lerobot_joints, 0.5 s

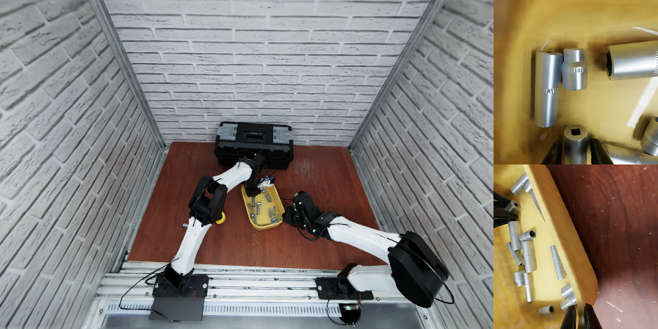R joints 37 76 35 -11 -1 54, 263 -107 71, 47 37 -80, -17 -85 -49, 7. L joints -33 135 111 -58 3 39, 403 34 24, 7 -11 -99, -95 -30 -4, 25. Camera -113 66 891, 63 0 -78, 1 -100 1
{"right_j1.pos": 37.1, "right_j2.pos": 76.3, "right_j3.pos": 35.2, "right_j4.pos": -11.4, "right_j5.pos": -0.8, "right_j6.pos": 54.4, "right_grip.pos": 8, "left_j1.pos": -32.9, "left_j2.pos": 135.3, "left_j3.pos": 111.1, "left_j4.pos": -58.4, "left_j5.pos": 2.9, "left_j6.pos": 39.4, "left_grip.pos": 27}

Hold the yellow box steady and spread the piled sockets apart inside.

{"right_j1.pos": 37.2, "right_j2.pos": 76.6, "right_j3.pos": 35.6, "right_j4.pos": -12.3, "right_j5.pos": -0.6, "right_j6.pos": 54.9, "right_grip.pos": 3, "left_j1.pos": -33.4, "left_j2.pos": 135.1, "left_j3.pos": 129.2, "left_j4.pos": -76.0, "left_j5.pos": 2.8, "left_j6.pos": 34.0, "left_grip.pos": 29}
